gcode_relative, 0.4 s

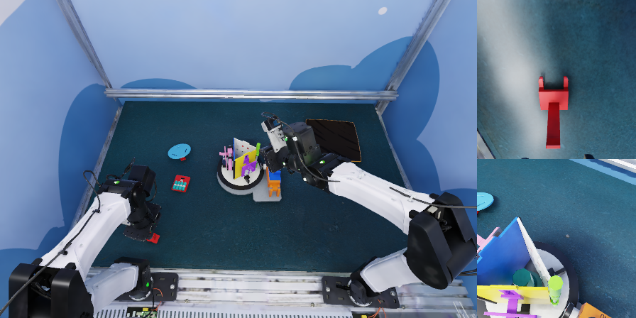R 365 -47 193, 67 47 -57, 57 -82 0, 31. L 143 295 75, 0 1 -100, 97 -23 -1, 30. Camera -123 27 847, 57 2 -82, 2 -100 0

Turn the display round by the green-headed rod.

T1 G91 G1 X3.7 Y5.1 Z-2.8 A0.0 B0.0 C0.4 S30.5
T2 G91 G1 X-0.8 Y0.5 Z0.0 A0.1 B0.2 C0.2 S30.4
